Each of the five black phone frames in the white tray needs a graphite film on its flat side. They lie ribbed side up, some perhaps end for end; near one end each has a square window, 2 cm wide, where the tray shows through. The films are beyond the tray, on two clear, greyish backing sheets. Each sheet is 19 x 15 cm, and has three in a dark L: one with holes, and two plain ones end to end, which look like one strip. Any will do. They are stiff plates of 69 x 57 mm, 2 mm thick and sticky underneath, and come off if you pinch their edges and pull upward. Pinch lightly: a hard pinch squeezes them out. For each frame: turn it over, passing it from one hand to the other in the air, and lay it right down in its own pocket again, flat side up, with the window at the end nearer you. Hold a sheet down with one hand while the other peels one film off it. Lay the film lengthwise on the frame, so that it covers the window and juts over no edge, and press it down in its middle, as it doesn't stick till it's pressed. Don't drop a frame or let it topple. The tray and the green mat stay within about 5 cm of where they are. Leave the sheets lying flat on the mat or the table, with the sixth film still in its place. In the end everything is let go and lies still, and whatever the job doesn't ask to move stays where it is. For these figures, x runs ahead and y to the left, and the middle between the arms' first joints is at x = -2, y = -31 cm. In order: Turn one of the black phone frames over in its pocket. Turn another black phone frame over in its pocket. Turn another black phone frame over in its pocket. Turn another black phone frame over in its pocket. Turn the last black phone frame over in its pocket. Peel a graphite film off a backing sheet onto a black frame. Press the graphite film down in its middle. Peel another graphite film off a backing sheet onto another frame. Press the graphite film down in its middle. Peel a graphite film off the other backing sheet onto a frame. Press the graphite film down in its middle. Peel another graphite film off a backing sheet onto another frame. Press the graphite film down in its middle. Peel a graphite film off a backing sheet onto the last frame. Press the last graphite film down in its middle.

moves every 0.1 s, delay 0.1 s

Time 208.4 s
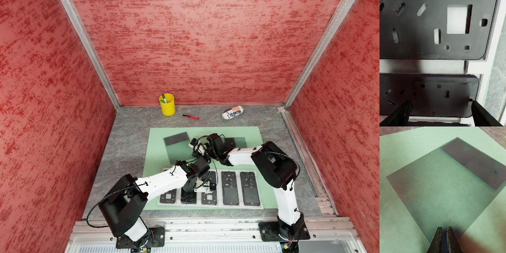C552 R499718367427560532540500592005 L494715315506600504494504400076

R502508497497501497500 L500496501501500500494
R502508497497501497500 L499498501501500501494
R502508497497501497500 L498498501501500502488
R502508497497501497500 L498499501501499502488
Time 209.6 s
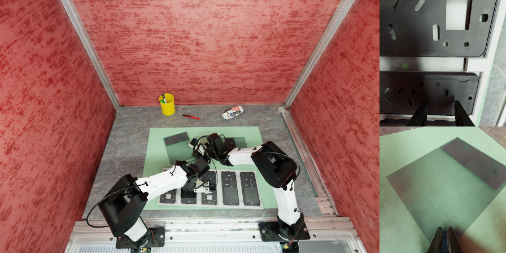C552 R499718367427560532540500592005 L493716315503600502494503400032

R502508497497501497500 L499511501498500503488
R502508497497501497500 L500509501499500502488
R502508497497501497500 L500511502500500502489
R502508497497501497500 L500514501499500502491
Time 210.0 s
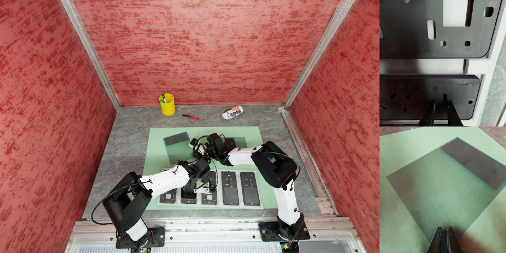C552 R499718367427560532540500592005 L493718315501600500494500400015

R502508497497501497500 L500515501499500502494
R502508497497501497500 L499516501
R502508497497501497500 L499518500499500503500
R502508497497501497500 L499518500499500503500
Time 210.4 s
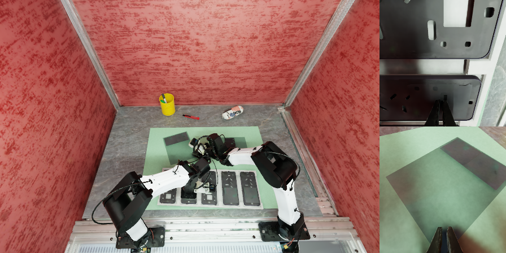C552 R499718367427560532540500592005 L493718315501600500494500400006

R502508497497501497500 L499518500499500503500
R502508497497501497500 L498517501499499503500
R502508497497501497500 L498517501
R502508497497501497500 L498517501
R502508497497501497500 L498517500
R502508497497501497500 L498517500
R502508497497501497500 L498517500
R502508497497501497500 L498517501
R502508497497501497500 L498517501
R502508497497501497500 L498513501
R502508497497501497500 L499508500499500502500
R502508497497501497500 L499500501
R502508497497501497500 L499492501500500501500
R502508497497501497500 L500482501
R502508497497501497500 L500471501
R502508497497501497500 L502460502501500500540
R502508497497501497500 L501454502502500500540
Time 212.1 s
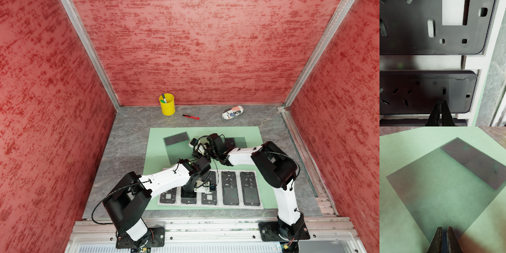C552 R499718367427560532540500592005 L493715315500600499494499400014

R502508497497501497500 L495460506501499498540
R502508497497501497500 L489469511500498498523
R502508497497501497500 L479482527499495494513
R502508497497501497500 L474489542499494489500
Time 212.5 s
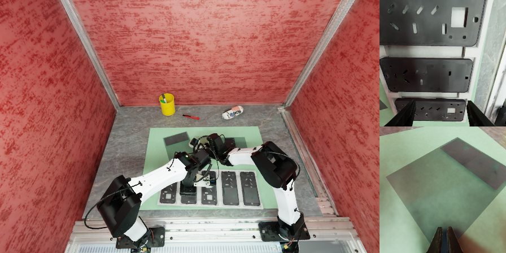C552 R499718367427560532540500592005 L491704319502600500498500400066

R502508497497501497500 L470493558499493483500
R502508497497501497500 L472493569501494479500
R502508497497501497500 L479495576503496476500
R502508497497501497500 L483498578503497475500
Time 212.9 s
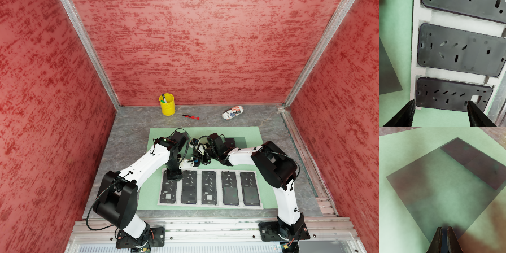C552 R499718367427560532540500592005 L478703336514599500513498401066

R502508497497501497500 L496500579505499475500
R502508497497501497500 L507500581507499475500
R502508497497501497500 L520500583510498476500
R502508497497501497500 L528499584512497476500
